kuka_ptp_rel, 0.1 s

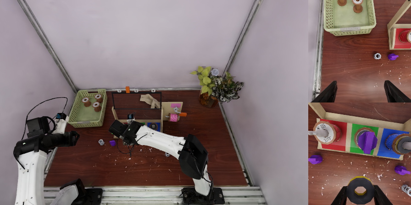R joints 63 110 96 -59 23 51, 261 44 152, 47 4 -88, 13 -99 3, 39. L joints 22 54 59 -62 13 18, 230 356 223, 57 -1 -82, -1 -100 1, 73. Camera -112 -68 900, 63 0 -77, -1 -100 -1

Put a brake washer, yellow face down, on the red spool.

R: PTP_REL {A1 -0.16, A2 2.23, A3 3.49, A4 -0.08, A5 0.01, A6 -2.65}
R: GRIP(0.0)
L: GRIP(73.6)
